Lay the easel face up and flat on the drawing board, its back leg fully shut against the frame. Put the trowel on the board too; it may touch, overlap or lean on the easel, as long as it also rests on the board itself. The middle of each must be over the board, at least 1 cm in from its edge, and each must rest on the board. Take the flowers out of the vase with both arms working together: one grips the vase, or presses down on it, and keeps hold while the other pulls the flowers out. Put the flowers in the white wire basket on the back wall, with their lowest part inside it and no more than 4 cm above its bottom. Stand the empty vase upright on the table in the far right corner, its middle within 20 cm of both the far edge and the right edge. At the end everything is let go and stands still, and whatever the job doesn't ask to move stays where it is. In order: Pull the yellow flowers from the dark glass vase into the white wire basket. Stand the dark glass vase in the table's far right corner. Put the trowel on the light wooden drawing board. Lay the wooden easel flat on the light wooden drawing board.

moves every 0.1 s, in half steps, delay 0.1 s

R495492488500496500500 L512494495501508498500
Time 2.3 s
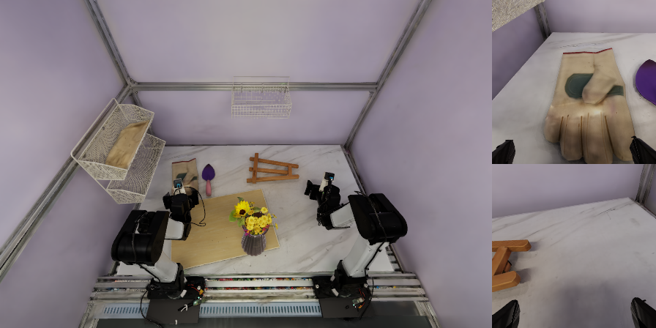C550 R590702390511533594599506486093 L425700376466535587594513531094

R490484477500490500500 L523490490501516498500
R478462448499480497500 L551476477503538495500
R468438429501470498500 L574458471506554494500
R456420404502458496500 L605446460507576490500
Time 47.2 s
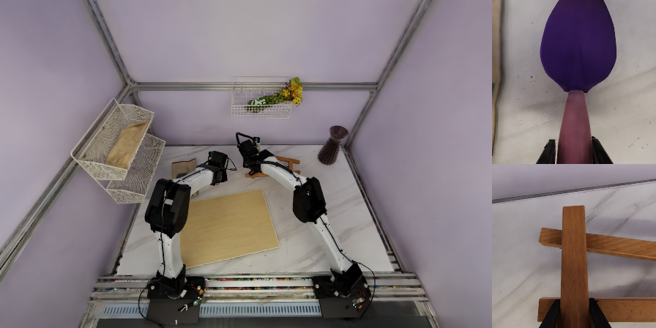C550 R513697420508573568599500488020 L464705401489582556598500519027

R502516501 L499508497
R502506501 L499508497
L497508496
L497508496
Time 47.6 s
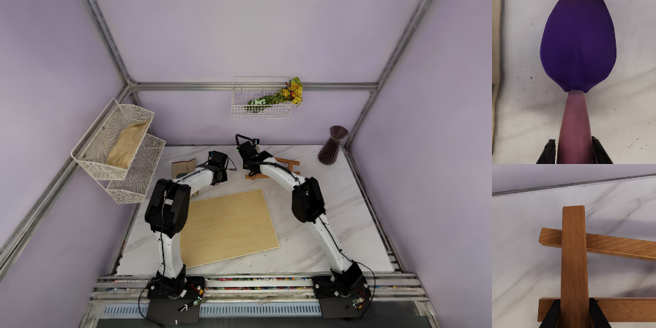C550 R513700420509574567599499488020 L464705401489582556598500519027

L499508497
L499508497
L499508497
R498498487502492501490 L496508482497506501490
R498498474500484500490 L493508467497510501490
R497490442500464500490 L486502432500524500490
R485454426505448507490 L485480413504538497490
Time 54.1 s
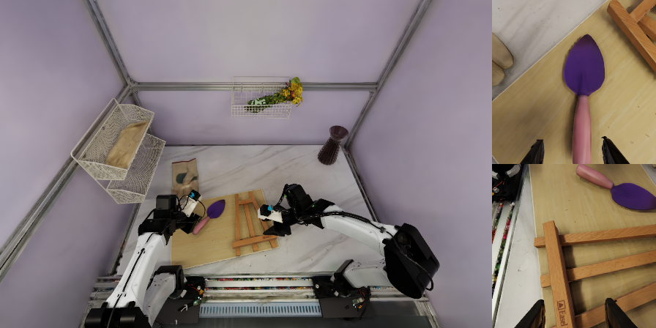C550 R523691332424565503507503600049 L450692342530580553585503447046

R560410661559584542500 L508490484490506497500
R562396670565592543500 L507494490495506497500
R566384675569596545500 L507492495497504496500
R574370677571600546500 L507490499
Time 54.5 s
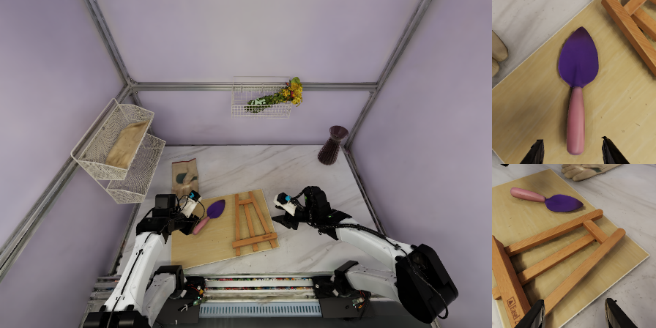C550 R533689348425552542547496588049 L450692340530582549585501447046

R585356678574604548500 L508490502
R593352676572606547500 L508490502
R602350667572606547500 L505494503
R604348650568600543500
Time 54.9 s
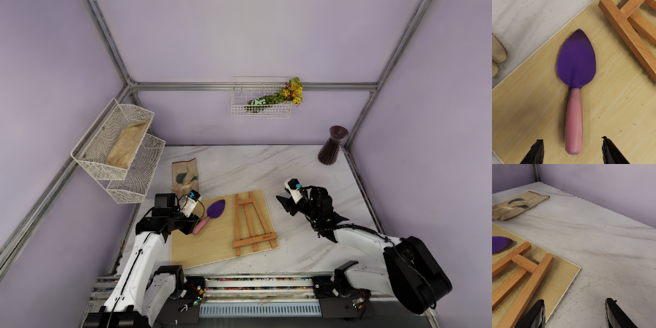C550 R542683369445532577580494559049 L451691340532581549584500446046

R604344634567592540500
R589340606564576534500
R577350581560562527500
R562372551551546520500
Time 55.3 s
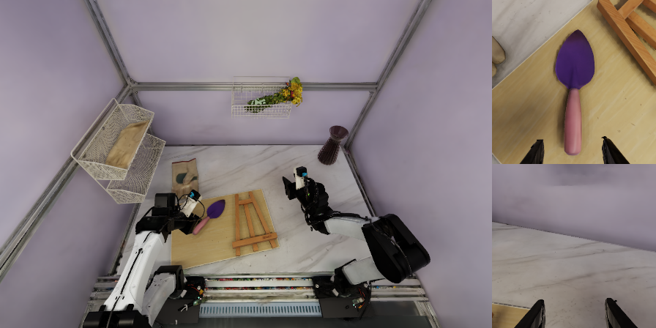C550 R550676385470516594595499530049 L451691340532581549584499446046

R548392532541534513500
R538404522537526508500
R533410520535522507500
R531410519534522504500
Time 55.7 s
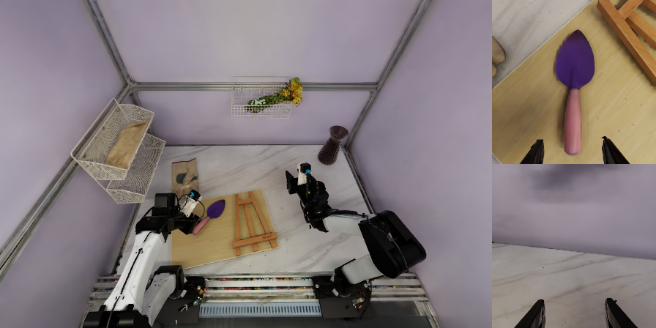C550 R552673387476511596597501524049 L451691340532581549584499446046

R531414519534520504500
R528422515529518504500
R523440508524514501500
R514458503517510502500
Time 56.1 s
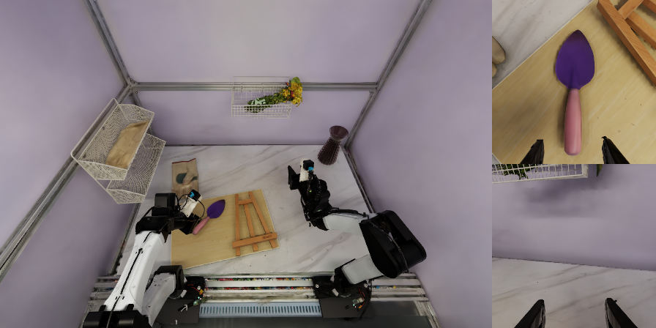C550 R555666389482502598598500518049 L451691340532581549584499446046

R509470500512506502500
R503478499508502502500
R498488499
R496494498
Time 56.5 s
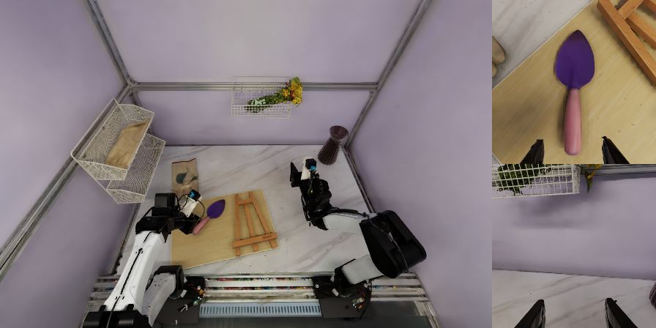C550 R557663389485497599599500515049 L451691340532581549584499446046

R496498498
hold
hold
hold
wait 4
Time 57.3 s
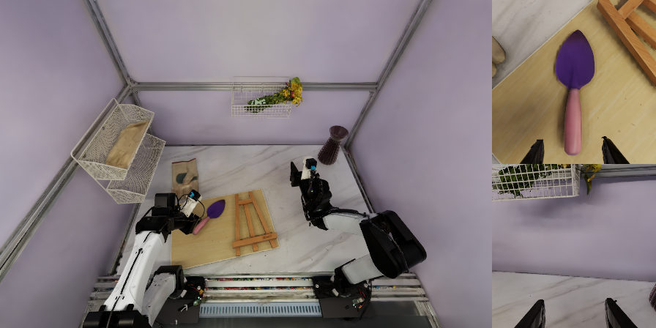C550 R557662389485496599599500515049 L451691340532581549584499446046

hold
R500504500
R500504500
R497504501
hold
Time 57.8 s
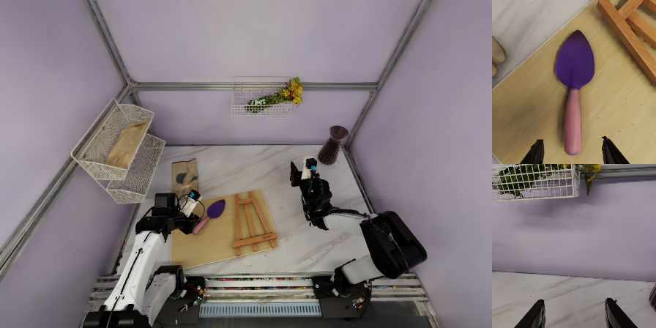C550 R557662389485497599599500515049 L451691340532581549584499446046

hold
hold
hold
hold
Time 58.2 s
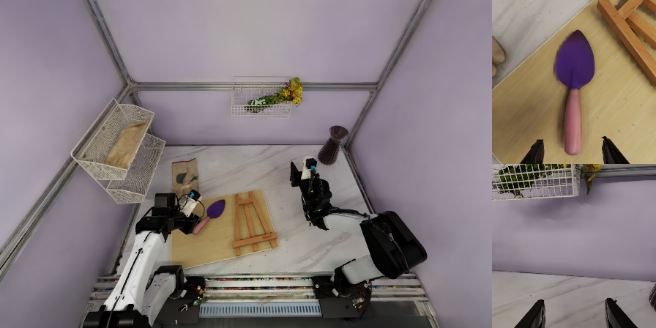C550 R557662389485497599599500515049 L451691340532581549584499446046

done
